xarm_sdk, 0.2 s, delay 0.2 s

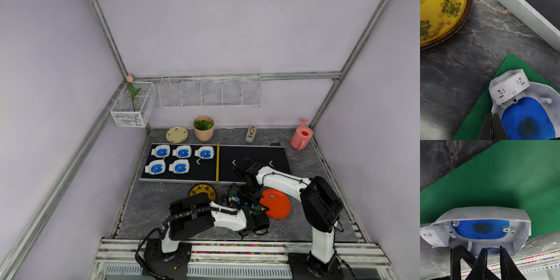R 209 -30 47, -26 12 -96, -46 -89 1, 14. L 192 26 26, 61 16 -77, 55 -79 27, 3. Camera -100 89 894, 64 8 -76, 9 -100 -3
right.set_servo_cartesian([209.0, -29.8, 47.2, 179.2, 16.3, -27.3])
right.set_gripper_position(132)
left.set_servo_cartesian([192.1, 26.2, 26.0, 160.9, -35.1, 46.1])
left.set_gripper_position(28)

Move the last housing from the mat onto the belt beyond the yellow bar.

right.set_servo_cartesian([213.7, -22.2, 56.0, 181.2, 15.9, -26.8])
right.set_gripper_position(92)
left.set_servo_cartesian([192.0, 26.3, 26.0, 160.9, -35.1, 46.1])
left.set_gripper_position(0)
